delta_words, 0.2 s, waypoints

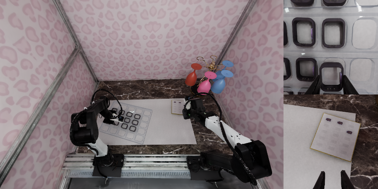R 281 779 422, -10 81 58, 99 0 17, 27. L -250 846 386, 27 96 -5, -29 3 -96, 37. Camera 887, -4 79 61, 100 5 0

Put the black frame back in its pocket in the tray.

R right 0 open 3 L left 1 down 6 tipnear 1 close 37
